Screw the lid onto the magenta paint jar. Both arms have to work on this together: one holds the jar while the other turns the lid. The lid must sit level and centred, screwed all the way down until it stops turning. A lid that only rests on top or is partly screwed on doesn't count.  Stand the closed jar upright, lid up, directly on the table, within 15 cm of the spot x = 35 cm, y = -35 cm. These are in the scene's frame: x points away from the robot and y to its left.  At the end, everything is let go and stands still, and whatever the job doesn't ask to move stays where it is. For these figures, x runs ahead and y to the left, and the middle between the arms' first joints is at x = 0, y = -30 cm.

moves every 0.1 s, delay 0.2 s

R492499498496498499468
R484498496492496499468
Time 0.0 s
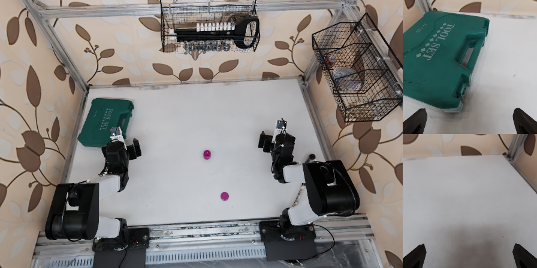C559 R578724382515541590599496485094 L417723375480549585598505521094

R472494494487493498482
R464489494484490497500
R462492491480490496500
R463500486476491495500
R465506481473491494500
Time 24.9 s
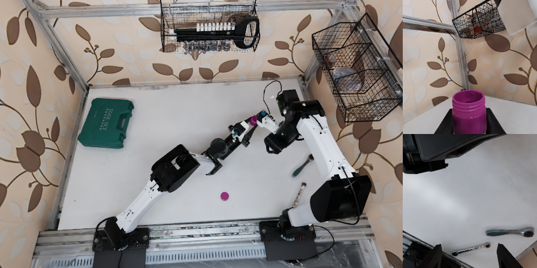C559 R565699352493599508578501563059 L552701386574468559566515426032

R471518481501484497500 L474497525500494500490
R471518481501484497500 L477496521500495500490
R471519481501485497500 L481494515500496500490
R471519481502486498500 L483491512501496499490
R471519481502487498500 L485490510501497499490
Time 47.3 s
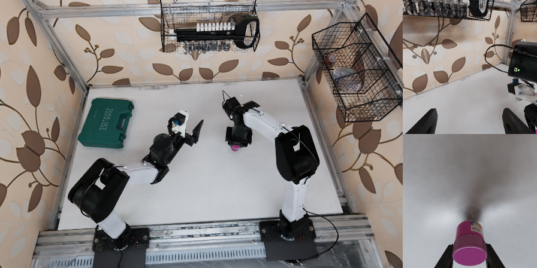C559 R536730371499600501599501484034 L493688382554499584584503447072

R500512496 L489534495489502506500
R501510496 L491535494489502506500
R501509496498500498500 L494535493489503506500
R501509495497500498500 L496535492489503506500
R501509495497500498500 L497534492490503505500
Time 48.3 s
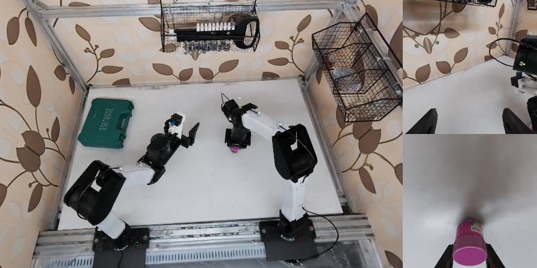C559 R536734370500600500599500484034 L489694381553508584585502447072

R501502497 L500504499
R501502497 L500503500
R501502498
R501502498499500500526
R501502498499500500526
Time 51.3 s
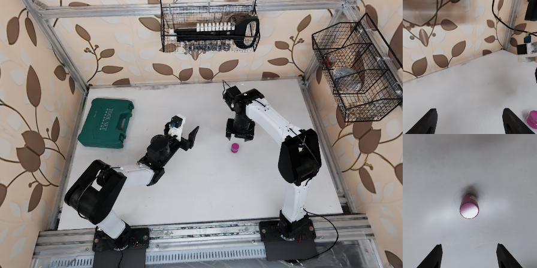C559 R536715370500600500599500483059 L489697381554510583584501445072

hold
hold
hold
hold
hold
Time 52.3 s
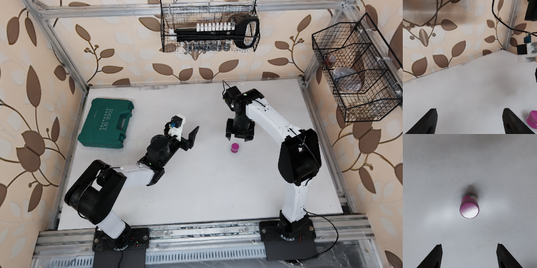C559 R536715370500600500599500484059 L489697381554510583584501445072

done
